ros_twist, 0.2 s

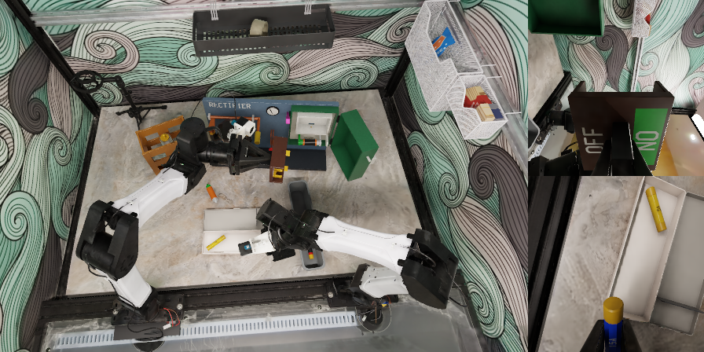R 136 -39 90, 6 42 -90, 96 21 17, 12. L 303 -51 294, -21 -98 -1, 4 -2 100, 13. Camera -103 -26 992, 46 -2 -89, -7 -100 -1

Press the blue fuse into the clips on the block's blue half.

right_twist: {linear: {x: -0.009, y: -0.040, z: 0.084}, angular: {x: 0.71, y: -0.03, z: -0.17}}
right_gripper: {position: 0.000}
left_twist: {linear: {x: 0.000, y: 0.000, z: 0.000}, angular: {x: 0.00, y: 0.00, z: 0.00}}
left_gripper: {position: 0.000}
